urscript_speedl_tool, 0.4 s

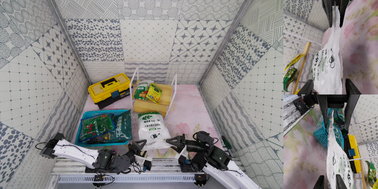R 164 680 204, -93 28 21, -16 -87 47, 16. L 30 676 188, 75 23 62, 14 86 -50, 49. Camera 878, 1 77 63, 100 -2 0

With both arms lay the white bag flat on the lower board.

speedl(in_tool([0.000, -0.001, -0.001, 0.01, 0.00, 0.00]), a=5) # right
rq_move(255) # right
speedl(in_tool([-0.039, -0.033, -0.106, -0.15, -0.06, -0.03]), a=5) # left
rq_move(116) # left
